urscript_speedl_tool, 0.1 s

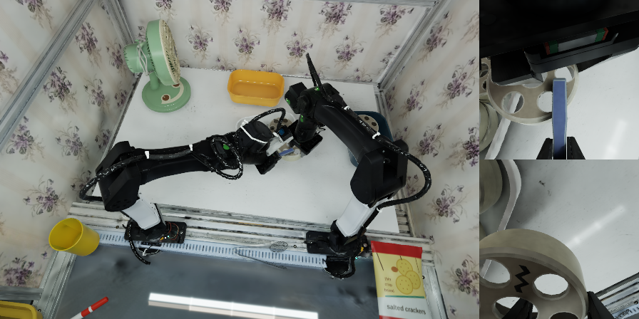R 197 742 453, -1 100 -2, 69 -1 -72, 42. L 120 719 415, 68 65 33, 44 0 -90, 10. Camera 894, 0 87 49, 100 0 0

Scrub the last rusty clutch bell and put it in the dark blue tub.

speedl(in_tool([0.000, 0.000, 0.000, 0.00, 0.00, 0.00]), a=5) # right
rq_move(255) # right
speedl(in_tool([0.060, -0.012, -0.064, 0.02, 0.22, -0.02]), a=5) # left
rq_move(255) # left
